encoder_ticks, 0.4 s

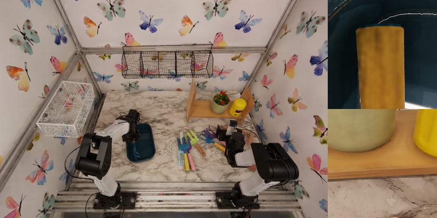R joints 1 93 15 62 8 0, 371 -322 96, 95 -13 -28, -13 -99 3, 93. L joints -13 99 62 -45 -6 -28, 321 250 52, 17 9 -98, 25 -97 -4, 21. Camera -108 55 894, 62 0 -79, 0 -100 -1
2056,3110,2223,2758,2134,2047,93,1902,3171,2755,1539,1975,1734,21

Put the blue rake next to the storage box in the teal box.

2056,3110,2223,2758,2134,2047,93,1888,3195,2727,1622,1985,1726,0
